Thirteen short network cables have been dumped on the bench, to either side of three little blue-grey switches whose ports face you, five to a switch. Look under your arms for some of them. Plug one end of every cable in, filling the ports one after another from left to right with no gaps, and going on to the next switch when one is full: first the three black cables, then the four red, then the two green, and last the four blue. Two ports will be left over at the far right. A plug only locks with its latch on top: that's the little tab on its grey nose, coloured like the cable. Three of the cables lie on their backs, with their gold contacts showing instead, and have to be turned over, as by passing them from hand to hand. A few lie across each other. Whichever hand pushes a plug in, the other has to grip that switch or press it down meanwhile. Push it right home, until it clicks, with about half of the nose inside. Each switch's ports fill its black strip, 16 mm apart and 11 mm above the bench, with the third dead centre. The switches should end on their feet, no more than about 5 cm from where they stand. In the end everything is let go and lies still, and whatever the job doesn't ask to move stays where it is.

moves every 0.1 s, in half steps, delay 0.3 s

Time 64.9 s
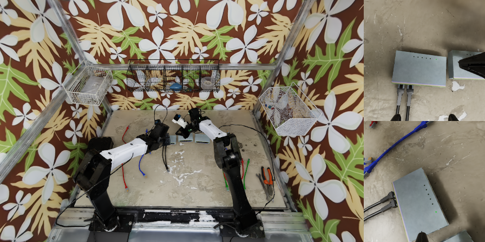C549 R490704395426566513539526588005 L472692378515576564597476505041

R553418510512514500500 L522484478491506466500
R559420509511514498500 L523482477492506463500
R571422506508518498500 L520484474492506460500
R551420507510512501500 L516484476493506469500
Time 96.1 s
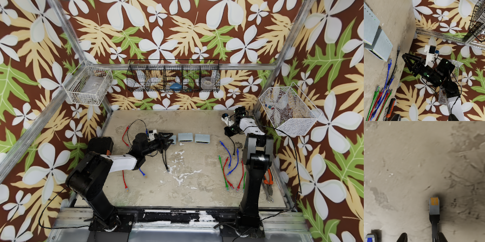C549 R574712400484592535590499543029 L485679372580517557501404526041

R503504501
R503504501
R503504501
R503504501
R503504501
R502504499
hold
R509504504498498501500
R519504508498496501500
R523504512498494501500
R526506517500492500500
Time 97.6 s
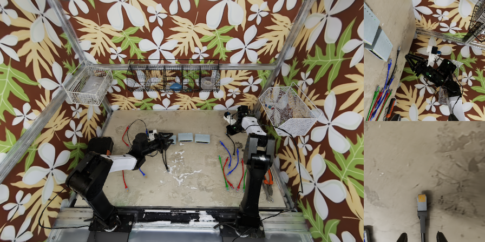C549 R578710401485592536591498542029 L485679372580517557501404526041

R486536520501494502500
R485528525504494502500
R485524525504494502500
R486522523504494502500
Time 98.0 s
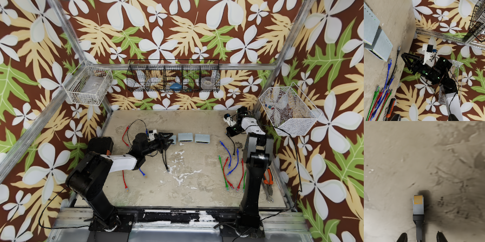C549 R579716401485593532590500543029 L485679372580517557501404526041

R487524522504494502500
R487524522504494502500
R486524520504494502500
R485522518504494502500
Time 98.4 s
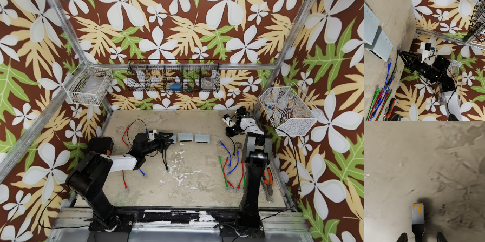C549 R578718403485593532590500543029 L485679372580517557501404526041

R487518517504494502500
R487516517502496503500
R488516514
R487516513
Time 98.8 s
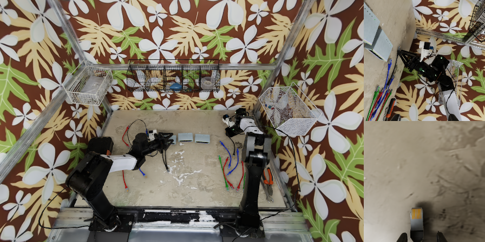C549 R578719403485593533590499544029 L485679372580517557501404526041

R488514512
R489512509
R492506507
R496500505
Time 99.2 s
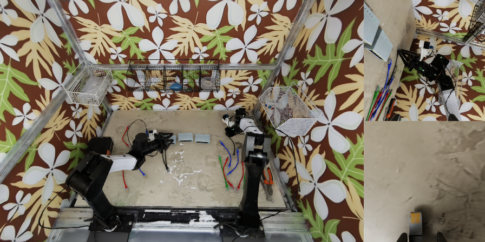C549 R577720404485593533590499544029 L485679372580517557501404526041

R498500504
hold
hold
hold
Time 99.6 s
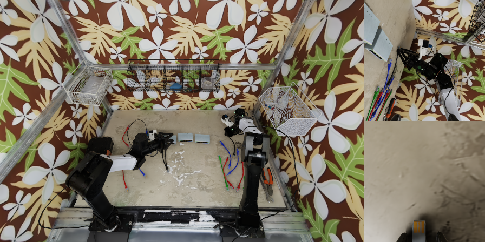C549 R576721405483593533589500545029 L485679372580517557501404526041

hold
R501500497499498498471
R502500499499498498471
R502500499499500498488
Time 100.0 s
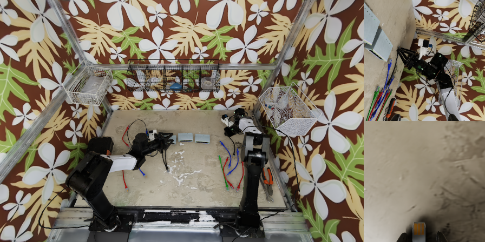C549 R576721405483593534589500545029 L485679372580517557501404526041

R501502497499500498490
R500502496499500498490
R501502497499500498490
R500494496
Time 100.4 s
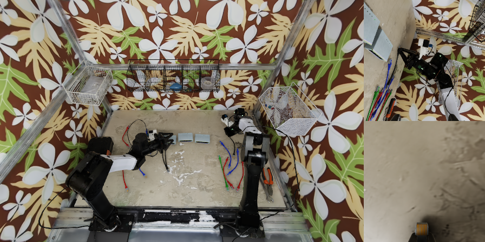C549 R576721406483593534589500545011 L485679372580517557501404526041

R497486495
R487456489
R476424484
R467384480500502500490
R460346480
R475360489508506502490
R471358482505510509490
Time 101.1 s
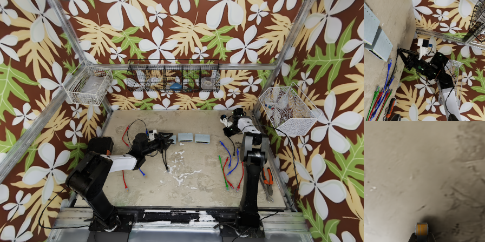C549 R573720404482594530588502547011 L485679372580517557501404526041

R464366470497514518490
R443370464488518531490
R423368457483520543490
R413402452480520552490
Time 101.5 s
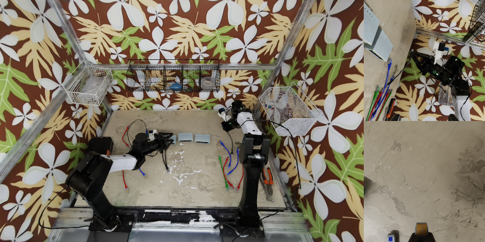C549 R568703403481593532588501547011 L485679372580517557501404526041

R411444444473522556490
R411478441468522556490
R410480447471522557490
R408466455478522557490
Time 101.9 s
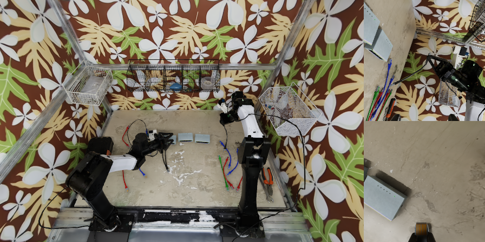C549 R558686402468589532590518541011 L485679372580517557501404526041

R408450467486524558490
R410442475490524557490
R410440479493524558490
R410444482493524558490
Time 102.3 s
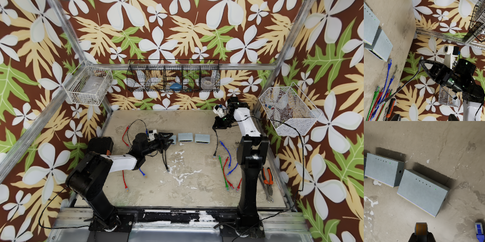C549 R545690393449584519585546526011 L485679372580517557501404526041

R410446482493524558490
R412444485493522558490
R413440487493522558490
R415438490494522560490
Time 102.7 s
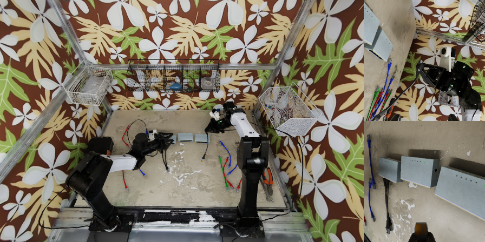C549 R532689388433571518574567511011 L485679372580517557501404526041

R415436490494522560490
R416434492494522560490
R417430494495522559490
R420428494498522559490
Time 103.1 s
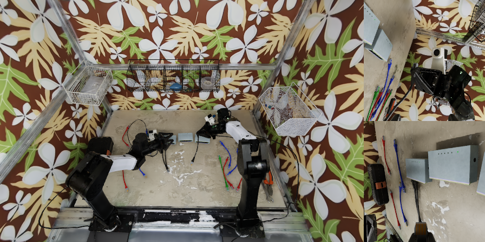C549 R519690383420556520556583495011 L485679372580517557501404526041

R428424497501520556490
R446422504504516546490
R457418507509514542490
R469424507510514536490
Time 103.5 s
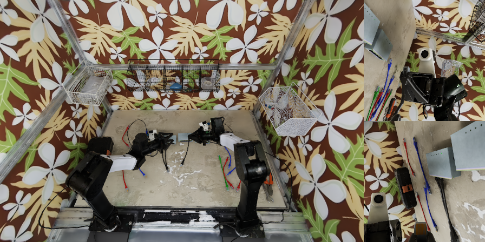C549 R506692379411539525534592480011 L485679372580517557501404526041

R472442500507514531490
R477452500504512526490
R482460501504512523490
R490468503506510517490
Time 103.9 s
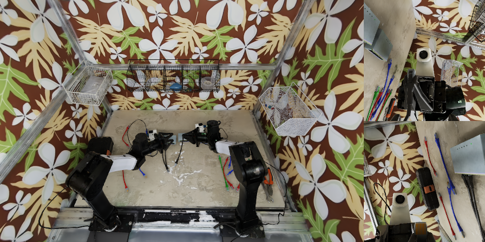C549 R498687378407524530517596476011 L485679372580517557501404526041

R492478502502510515490
R491484501501510513490
R490488499499510514490
R492490498499508514490
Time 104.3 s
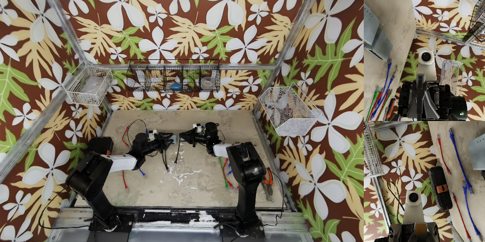C549 R495683378407515533507597476011 L485679372580517557501404526041

R498490501502508511490
R502488503502506508490
R504486502506506506490
R504488502505504504490
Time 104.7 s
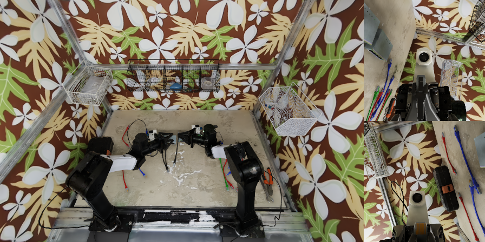C549 R492683377407512534502596473011 L485679372580517557501404526041

R505490501505504504490
R504492500505504504490
R504494500504504502490
R503496501
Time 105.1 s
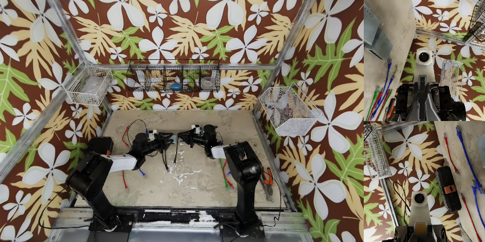C549 R492682378407510535501596473011 L485679372580517557501404526041

R501494502
R500496500
hold
hold
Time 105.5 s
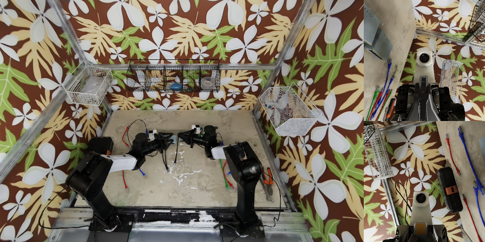C549 R493681378407509536499597475011 L485679372580517557501404526041

hold
L507500500
L513498502
L522498501
L525498503
L525500506
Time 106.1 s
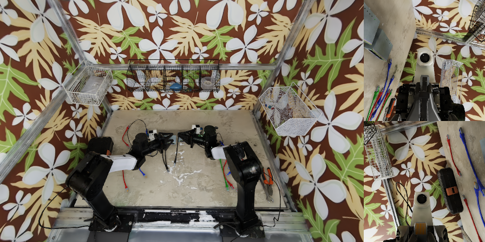C549 R493681378407508537499597475011 L485679371580517557501404526041

L521506508
L517512509
L517512509497496499500
L519510508
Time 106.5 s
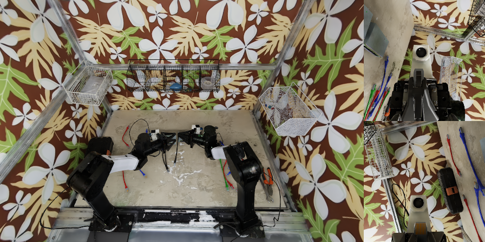C549 R493681378407508537499597475011 L489677371581515557501403524041

L517508509
L511504510
L504502511
L502502511
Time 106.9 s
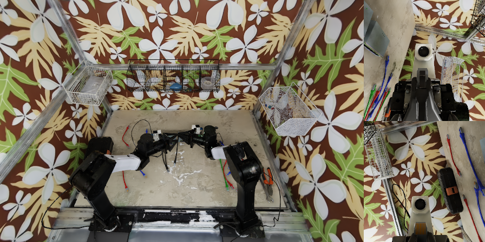C549 R493681378407508537499597475011 L491678370581516557502403525041

L502504508
L502504508
L502502508
L502502503
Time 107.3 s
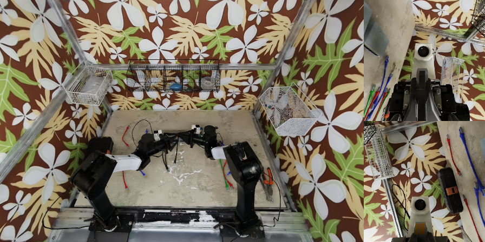C549 R493681378407508537499597475011 L492678371581516557501403525041

hold
hold
hold
hold
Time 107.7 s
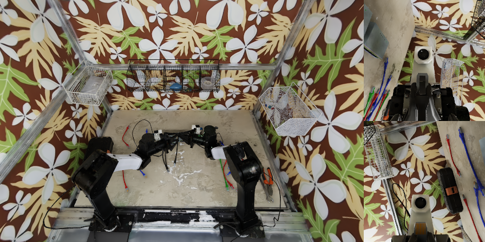C549 R493682378407509537499597475011 L492678372580516558501403526041

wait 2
L500502500500500500460
L500502500500500500460
L500500500500500500481
L498496501500500500495
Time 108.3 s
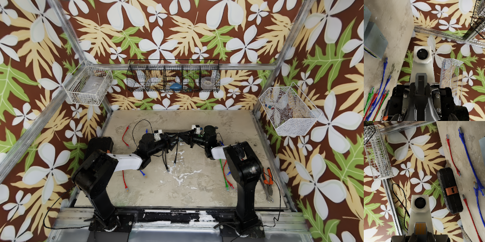C549 R493682378407509537499597475011 L492678372580516558500403525041

L498496501500500500495
L500496500500500500495
R500500500500500500516
R500500500500500500516
R500500500500500500514
hold
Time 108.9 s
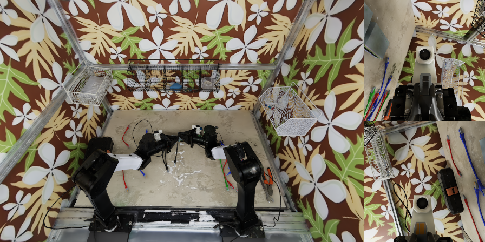C549 R493681378408509537499597474012 L492679372580516558501403526005

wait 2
R505500501
R511498503
R529500501
R544500499
R549502501505498497500 L497496499
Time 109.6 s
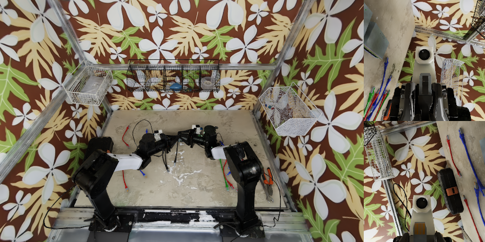C549 R493681378408509537499597475026 L493679372580516558501403526005

R547502505511494496500 L497496499502500503495
R523508507522486489500 L492496495504500514495
R502516508527480484500 L490496492506502522495
R485520514536476478500 L484498489510502536495
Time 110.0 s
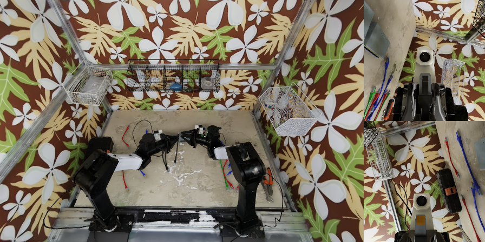C549 R498682378408509537499597475026 L492679372580517558501404526005

R479530520538474475500 L481508488510504548495
R479548520536474471500 L479520485510504555495
R477560516534472471500 L477528481508504560495
R475562513534472471474 L475536478506504564495
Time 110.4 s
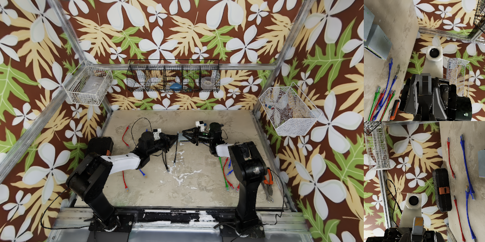C549 R499680379406510532508599493026 L491676370579522558510403523005

R474562511534472471474 L474538476507504566495
R474562511534472471490 L471538478507504566495
R477560512534472471500 L469536479507504566495
R477562512534472471500 L467536480507504566495
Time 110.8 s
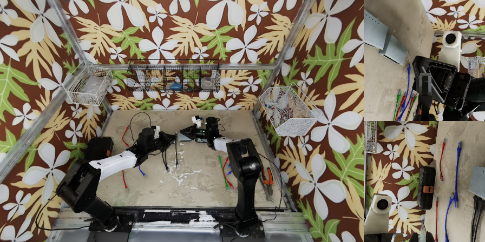C549 R495683383404516524521596516005 L489675368572537558534407517005

R479564508534472471500 L464532479507504566495
R479566508532472472500 L462530479507504566495
R479568508531472470500 L462528479507502566495
R481568511531474470500 L460526480507502566495
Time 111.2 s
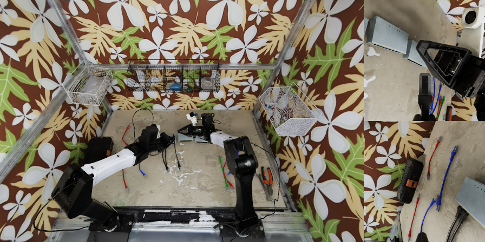C549 R491686386405525517530586540000 L486676366561553559559420512005

R483568510533474469500 L458524481507502566495
R485568509532476467500 L456524482508502568495
R485570509532476467500 L455524483510502567495
R485570509530476468500 L456532485508502568495
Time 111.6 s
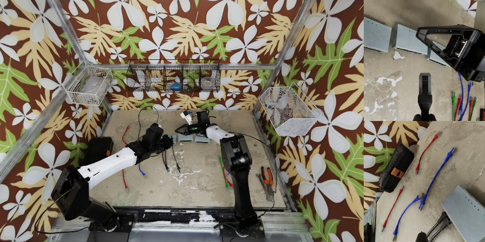C549 R487689389407534511533571562000 L484677363546565560579439507005

R485572509530476468500 L455540487508502568495
R486572508530476468500 L459564497508500568495
R487572510530478468500 L464592505505500567495
R491574505521482473500 L470614513503500559495
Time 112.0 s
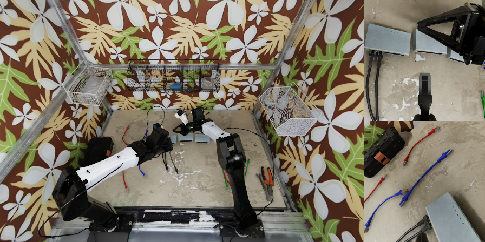C549 R484693392411544509533550580000 L480677360529571564592461501005

R496576505514486477500 L473622516503500547495
R501576502507490480500 L476610514503500536495
R503578501501494486500 L482604517503500524495
R503580498497496490500 L487600522503498517495
